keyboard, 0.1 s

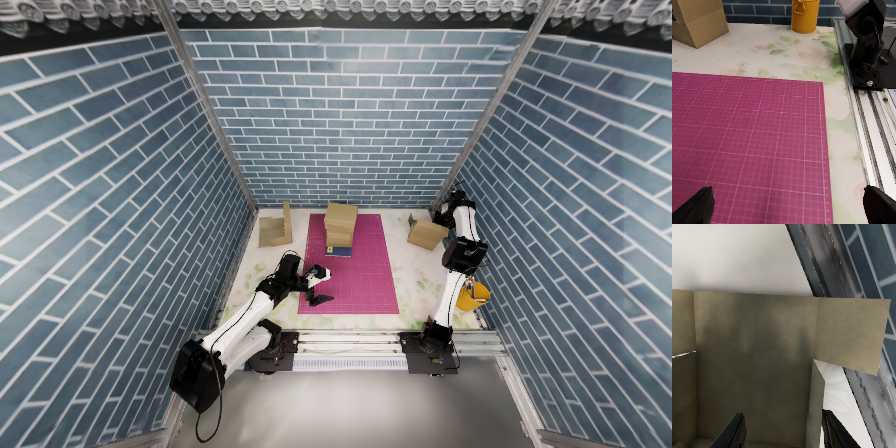R 554 772 646, 8 93 35, 93 5 -36, 47. L -22 720 289, 90 42 10, 11 0 -99, 94. Camera 884, 1 76 64, 100 -1 0

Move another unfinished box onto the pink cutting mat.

R> d1 f2 s2 k1 x1
